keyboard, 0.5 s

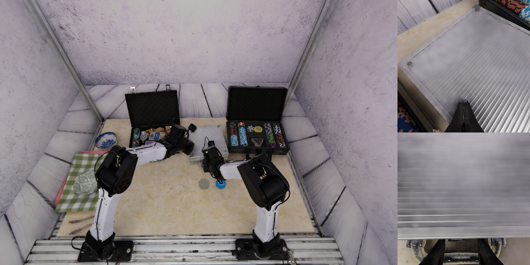R 64 852 535, -9 74 67, 99 -1 14, 37. L -37 806 619, 48 65 59, 77 1 -64, 0. Camera 884, 0 76 65, 100 0 0

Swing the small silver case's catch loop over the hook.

R> f1
